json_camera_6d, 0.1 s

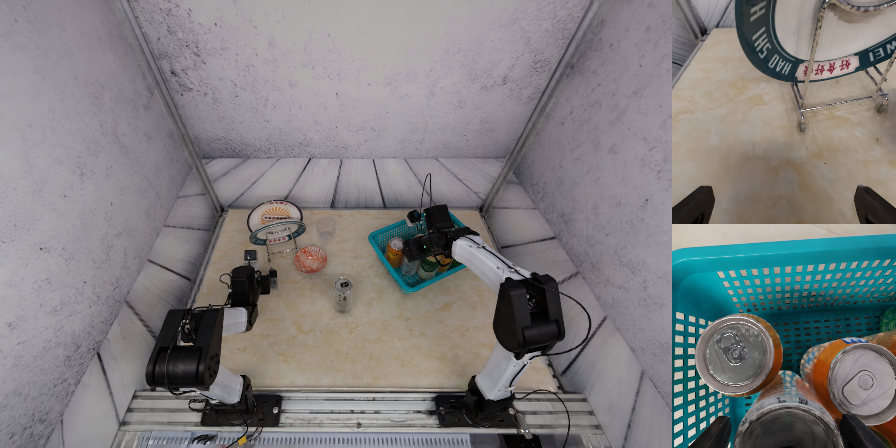R 261 81 944, -18 18 97, 94 -26 22, 66. L -265 161 951, -9 -33 94, 100 -2 9, 88. Camera 898, -1 -66 -75
{"right": {"position": [0.261, 0.081, 0.944], "rotation": [-0.294, -0.949, 0.118, 0.938, -0.262, 0.225], "gripper": 0.066}, "left": {"position": [-0.265, 0.161, 0.951], "rotation": [0.011, -0.943, -0.332, 0.996, -0.018, 0.086], "gripper": 0.088}}

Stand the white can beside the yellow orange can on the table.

{"right": {"position": [0.261, 0.083, 0.944], "rotation": [-0.297, -0.946, 0.127, 0.939, -0.265, 0.221], "gripper": 0.062}, "left": {"position": [-0.265, 0.161, 0.951], "rotation": [0.011, -0.943, -0.333, 0.996, -0.018, 0.086], "gripper": 0.088}}
